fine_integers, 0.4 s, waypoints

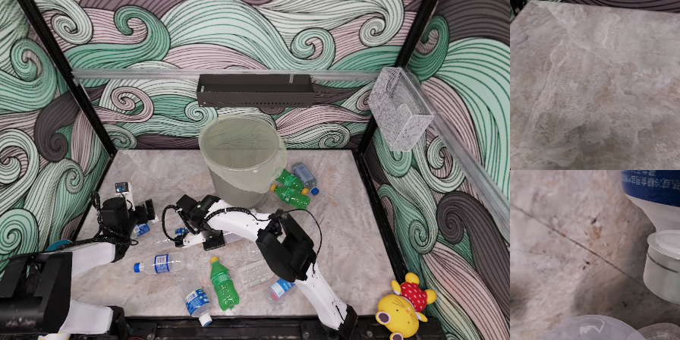R 279 62 48, 19 1 -98, 95 27 18, 48. L 384 335 112, 88 15 -46, 16 -99 -1, 94. Camera -128 -64 881, 65 -1 -76, -1 -100 1
27883,6179,4812,18093,23820,1785,4784,38398,33510,11211,-25983,-2053,-15881,9420

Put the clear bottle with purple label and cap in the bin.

28077,4098,24042,16880,21098,5521,462,38400,33512,11214,-25982,-2054,-15882,9420
